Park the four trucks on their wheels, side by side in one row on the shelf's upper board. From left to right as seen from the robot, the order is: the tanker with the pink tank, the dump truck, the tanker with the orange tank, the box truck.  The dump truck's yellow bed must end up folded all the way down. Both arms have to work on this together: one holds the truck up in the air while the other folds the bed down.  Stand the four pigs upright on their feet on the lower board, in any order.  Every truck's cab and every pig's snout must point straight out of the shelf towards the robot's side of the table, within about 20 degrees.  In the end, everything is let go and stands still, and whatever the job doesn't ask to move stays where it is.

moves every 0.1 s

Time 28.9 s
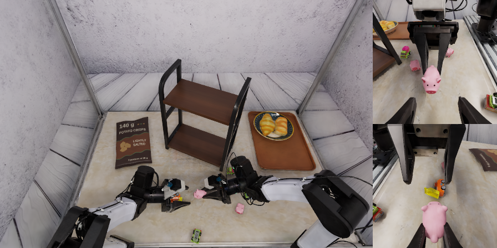C548 R516701341410543497493493599019 L502697338593534512510507401052

R503495488497496502500
R503495489497497501500
R503496490498497501500
R503496490498497501500
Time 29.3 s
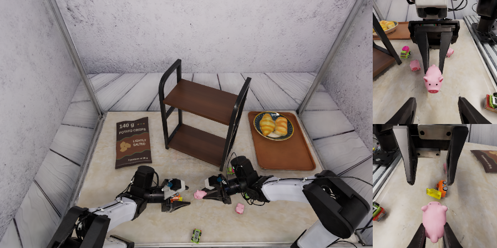C548 R517700340410542495491493599019 L502697338593534512510507401052

R502497491498498501500
R502499494
R501500497
hold
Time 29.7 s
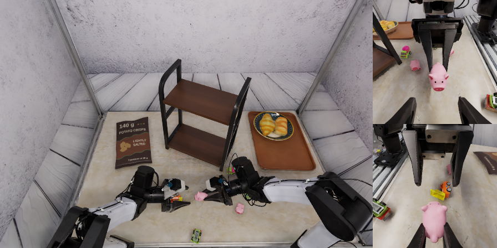C548 R517700338409542493490494599019 L502697338593534512510507401052

hold
hold
hold
L506499504501498499500
L511499508502496499500
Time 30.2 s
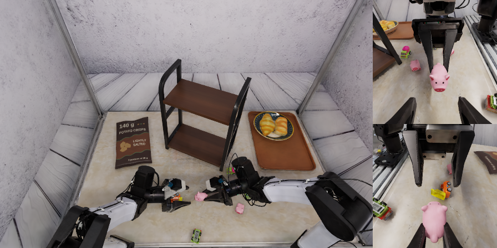C548 R517700338409542493489495599019 L503697339593534512510507401052

L521502507501496499500
L527505506500496498500
L523506504500497499500
L515505504500497499500
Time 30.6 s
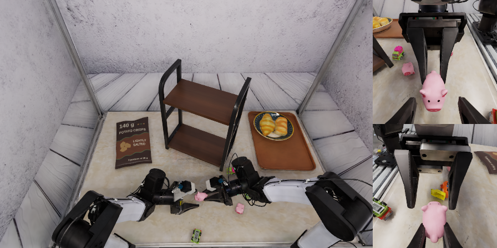C548 R517700338409542493489495599019 L511701338593536511510504401052

L506499505502497499500
L502497504501498499500
L500498503501499499495
L500498502501499499495
